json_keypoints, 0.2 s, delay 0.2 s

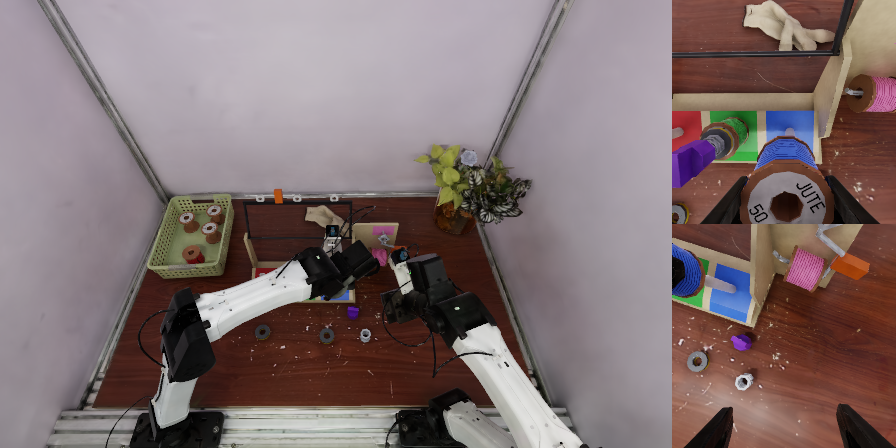R 242 -214 194, 54 20 -82, 33 -95 -1, 74. L 323 -53 183, 63 2 -77, 0 -100 -2, 54. Camera -112 -68 900, 63 0 -77, -1 -100 -1
{"right": {"points": [176.8, -237.6, 292.1, 226.3, -169.9, 194.3, 256.8, -258.3, 193.3]}, "left": {"points": [246.9, -55.8, 275.7, 322.9, -90.3, 182.0, 322.6, -16.6, 183.6]}}

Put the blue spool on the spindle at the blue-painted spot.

{"right": {"points": [176.9, -237.9, 292.1, 226.3, -170.1, 194.3, 256.9, -258.8, 193.3]}, "left": {"points": [250.3, -58.0, 267.4, 325.8, -74.8, 174.1, 326.0, -41.3, 174.3]}}
